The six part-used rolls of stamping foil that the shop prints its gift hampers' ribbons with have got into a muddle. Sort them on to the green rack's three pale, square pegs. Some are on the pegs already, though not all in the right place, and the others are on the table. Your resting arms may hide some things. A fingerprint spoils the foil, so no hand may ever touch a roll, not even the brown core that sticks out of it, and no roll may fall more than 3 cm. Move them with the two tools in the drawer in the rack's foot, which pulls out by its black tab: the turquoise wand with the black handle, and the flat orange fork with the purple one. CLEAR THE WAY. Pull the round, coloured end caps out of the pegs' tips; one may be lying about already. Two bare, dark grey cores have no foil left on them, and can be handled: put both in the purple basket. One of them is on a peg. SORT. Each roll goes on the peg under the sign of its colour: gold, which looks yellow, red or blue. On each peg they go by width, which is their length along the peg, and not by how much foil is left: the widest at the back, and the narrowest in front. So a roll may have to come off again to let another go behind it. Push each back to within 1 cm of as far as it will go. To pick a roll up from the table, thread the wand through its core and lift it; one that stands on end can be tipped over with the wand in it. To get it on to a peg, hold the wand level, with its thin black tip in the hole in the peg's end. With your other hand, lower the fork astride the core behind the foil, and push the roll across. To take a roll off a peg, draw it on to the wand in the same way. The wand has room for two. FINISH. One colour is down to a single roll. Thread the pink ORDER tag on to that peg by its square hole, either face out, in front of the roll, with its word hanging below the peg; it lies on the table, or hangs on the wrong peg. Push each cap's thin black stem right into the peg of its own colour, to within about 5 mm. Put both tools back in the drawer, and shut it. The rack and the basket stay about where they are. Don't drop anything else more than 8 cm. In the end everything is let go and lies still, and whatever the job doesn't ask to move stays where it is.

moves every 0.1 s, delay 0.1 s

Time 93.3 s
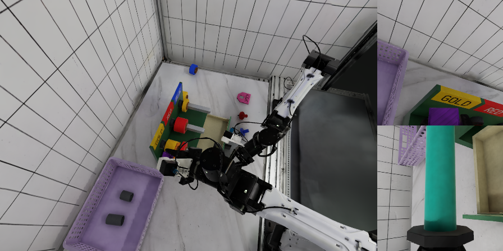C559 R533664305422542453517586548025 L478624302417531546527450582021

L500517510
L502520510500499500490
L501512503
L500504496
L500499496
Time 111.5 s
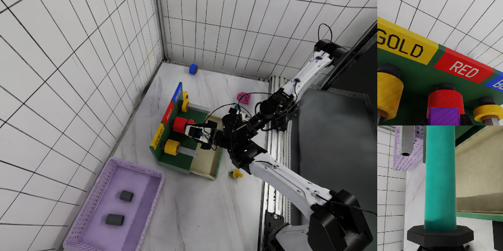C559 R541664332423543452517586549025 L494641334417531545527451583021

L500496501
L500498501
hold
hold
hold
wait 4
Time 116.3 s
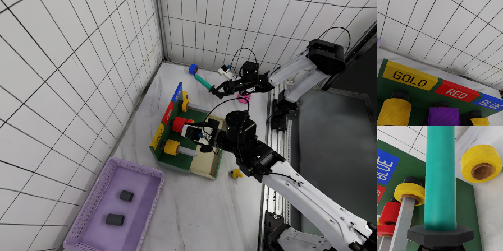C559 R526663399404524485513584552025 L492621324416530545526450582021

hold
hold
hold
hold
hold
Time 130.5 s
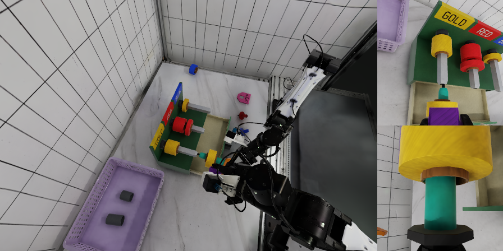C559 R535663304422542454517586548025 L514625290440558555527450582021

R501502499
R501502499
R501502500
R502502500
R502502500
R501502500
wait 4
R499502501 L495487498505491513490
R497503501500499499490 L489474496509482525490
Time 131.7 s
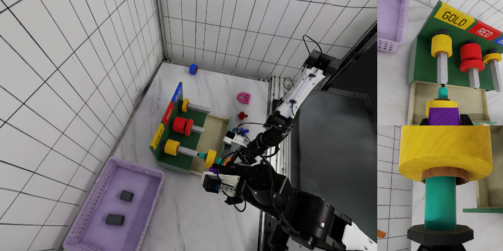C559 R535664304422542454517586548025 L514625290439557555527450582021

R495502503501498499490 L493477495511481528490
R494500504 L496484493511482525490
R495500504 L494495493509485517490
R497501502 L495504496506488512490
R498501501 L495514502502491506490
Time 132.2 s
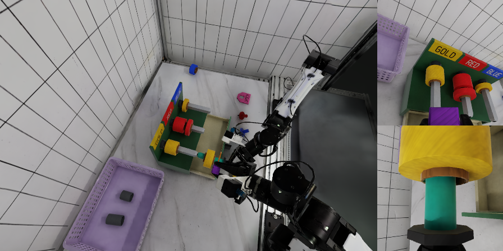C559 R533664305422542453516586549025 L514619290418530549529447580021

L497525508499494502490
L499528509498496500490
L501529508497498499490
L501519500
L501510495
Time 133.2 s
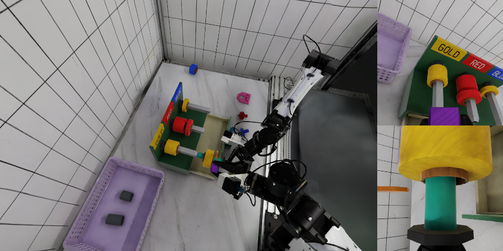C559 R533664305423542453517586549025 L514627293417529547527448581021

L501509497
L500508498
L500506498
L500503499
hold
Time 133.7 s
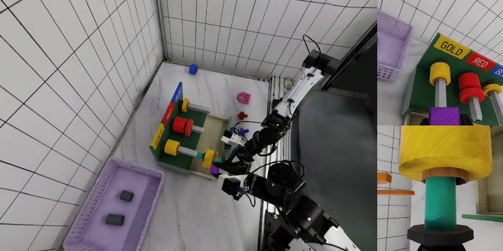C559 R533664305423542453517586549025 L515629293417530546527449582021

hold
hold
hold
hold
L500507505500499501490
L499513510501498501490
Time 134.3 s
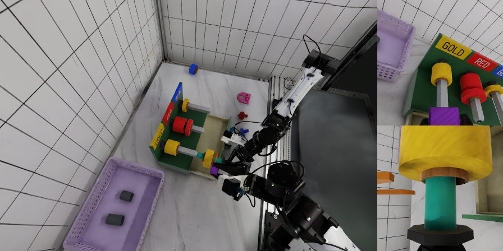C559 R533664305423542453517586549025 L514629292416530545526449582021

L501522514
L502524515501499500490
L502521513501500500490
L502516510502500500490
L501505506503500501490
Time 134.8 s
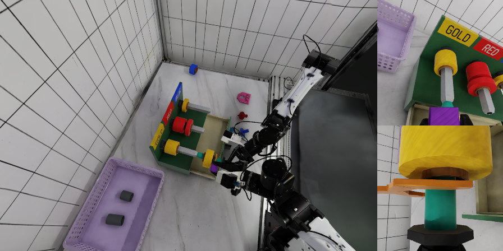C559 R533664305423542453517586549025 L516639297417533545526452584021

L501498503504499501490
L486489507504500502490
L472483512505502503490
L462483515504503503490
L458482518504503503490
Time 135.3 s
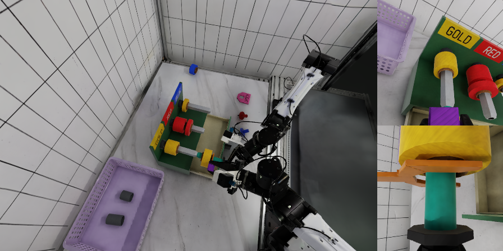C559 R533664305423542453517586549025 L512640298416531544526451583021

L460485518503503504490
L460485516503503504490
L463487515502502503490
L465488513502502503490
L472487510502501503490
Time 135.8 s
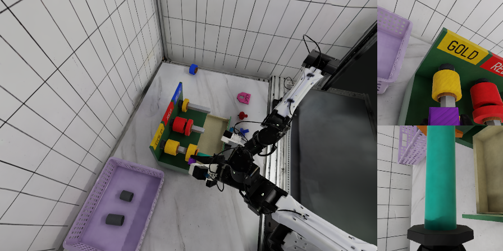C559 R533664305423542452517586549025 L495641305417532546526451583021

L477489507502500503490
L482489505
L483490504
L489492504501500501490
L496494504
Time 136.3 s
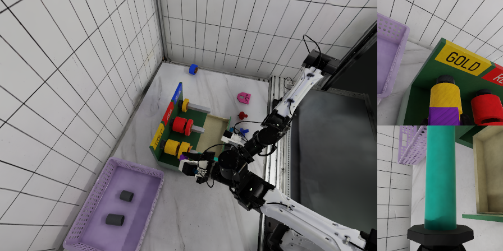C559 R533664305423542452517586549025 L490641306417532546527451583021

L498494504
L498494503
L497494502
L497494502
L497494502
L497494501
L497494501
L497495501
L498496502
L499498502
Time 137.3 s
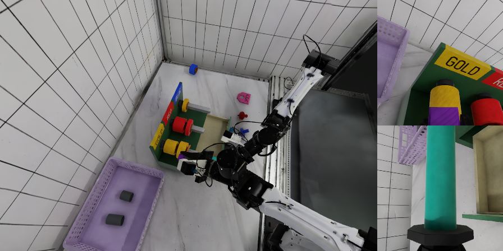C559 R533664305423542452517586549025 L489640306416531545526451583021

L500499501
hold
hold
L500499502
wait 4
R515501499500501500490 L505495496500501499490
R530501498500503499490 L511492491499502497490
R538503498501502499490 L510480484499502497490
R540503498502501498490 L508470479499502498490
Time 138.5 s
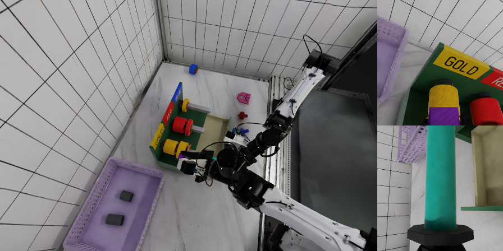C559 R540667304425546453519584551025 L490638306417531546527450582021

R528496510502503500490 L502465474
R521490521501504502490 L501468473498501497490
R525493540503505501490 L506482478495502494490
R532497553505504499490 L511494483493502492490
R535503565506502497490 L522507498491504487490
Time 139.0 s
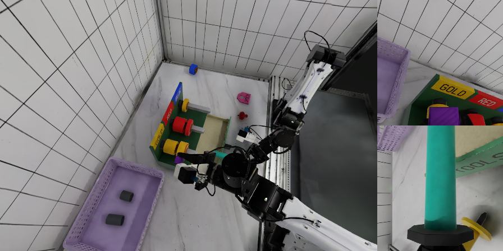C559 R552671312427553457525579556025 L488621298415528545526448582021

R534507573506501495490 L530514509490505484490
R527506572507497496490 L537517525490506482490
R522505568508493497490 L539521536491506481490
R512495557508491502490 L541529545491505481490
R505489549508490505490 L542534549492504481490
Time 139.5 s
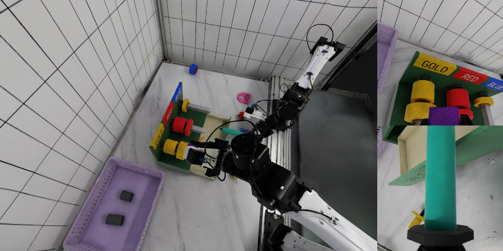C559 R563671341429559462531575559025 L499619309425542551528450582021

R496482533507490508490 L546532552492503482490
R490477521506490510490 L546527552493502484490
R486483507505490508490 L543520548494502487490
R480482501502491507490 L540517542494501489490
R477480498501493508490 L531515533495500491490
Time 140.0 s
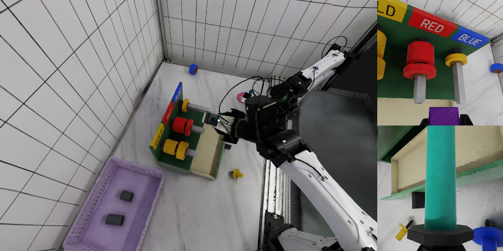C559 R561669357428560466529571564025 L518626336441557557529449581021

R476478497499495509490 L525514527495499493490
R480472493498494512490 L516514515495498495490
R482469491497495513490 L512513508495498496490
R485468490497495513490 L503510499495498498490
R485468491497496513490 L497507495496498499490
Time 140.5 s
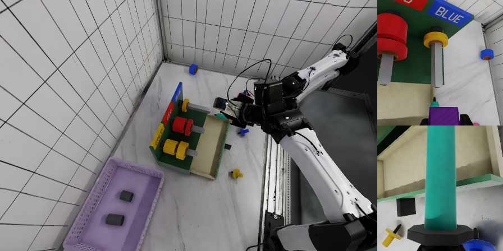C559 R558673359432565466532568566025 L527627349446561559528447580021

R486470491497496513490 L495507492496498499490
R486472492497497513490 L497508493496498499490
R488475493497497511490 L498509493496498499490
R491480495498498509490 L498509493496498499490
R494486497498499506490 L498509492496499499490
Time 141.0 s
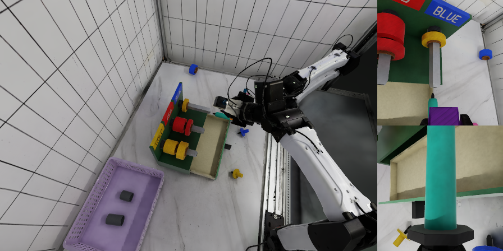C559 R556668358428560464526571566025 L527627350446560559528447580021

R497493499499500503490 L498509493496499499490
L498509493496499499490
L499508494496499499490
L500507495497499500490
L500506497
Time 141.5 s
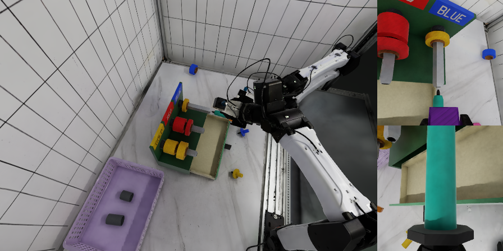C559 R554665357426556463522572565025 L527628348446562557527449581021

L500504498
L500504499
L500503499
hold
hold
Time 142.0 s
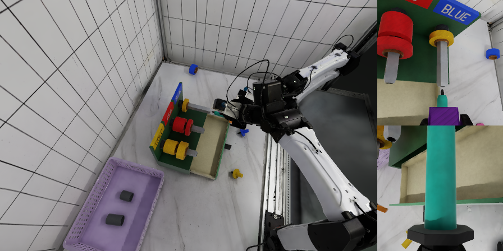C559 R554665357426556463522572565025 L526629348446563556527450582021

hold
L500498501
L500498501
L500498501
L500498501
L500498501
L500498501
R498500500499500500490 L500498501
R495497500499501501490 L500498501
R494497500 L500498500
R493496499 L500498501
R494496499
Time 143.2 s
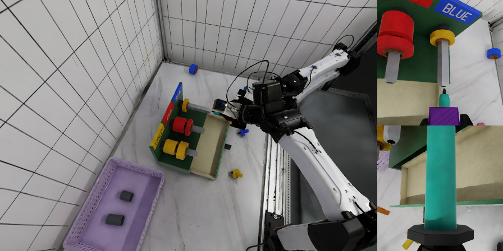C559 R554665358426556463523572565025 L526629348446563556527450582021

R495495499499500503490
R496494498499500503490
R496494498499500504490
R496494498499500504490
R497494498499500503490
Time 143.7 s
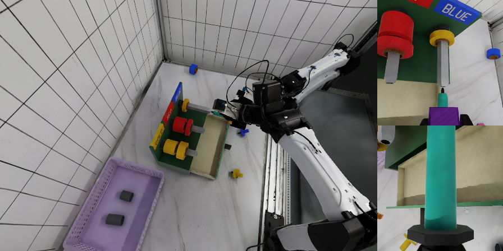C559 R553665358426557464524572565025 L526629348446563556527450582021

R498496498
R498497499
R498497500
R498497500
R498497500
R498497500
R498497500
R498497500
R498497500
R498497500
R498497500
R501498499
R504499499500499501490
R504500499
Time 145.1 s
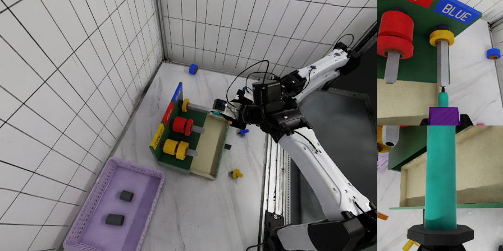C559 R553664357425555463522574564025 L526629348446563556527450582021

R506505501
R505505501
R505506501
R504507501502499498490
R505511501503499496490
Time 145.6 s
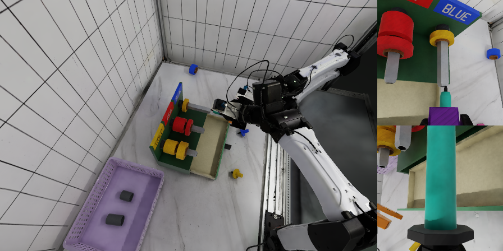C559 R552662357423552462520575563025 L526629348446563556527450582021

R507513501503499495490
R507514502503499495490
R507513502502499495490
R506512502502500495490
R504510501501500496490
